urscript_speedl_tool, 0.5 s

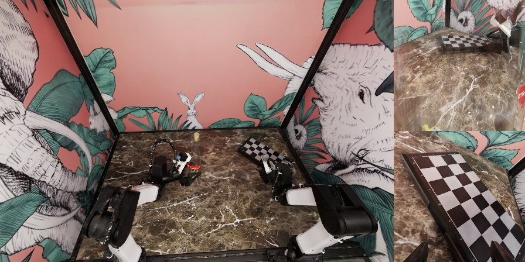R 373 779 494, 7 46 89, 90 -41 15, 66. L -14 710 437, 86 25 44, 48 -13 -86, 73. Camera 850, 0 72 70, 100 0 0

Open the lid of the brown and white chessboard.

speedl(in_tool([0.043, -0.025, 0.044, 0.15, 0.17, -0.97]), a=5) # right
rq_move(187) # right
speedl(in_tool([-0.029, -0.075, -0.193, 0.43, -0.03, -0.06]), a=5) # left
rq_move(171) # left
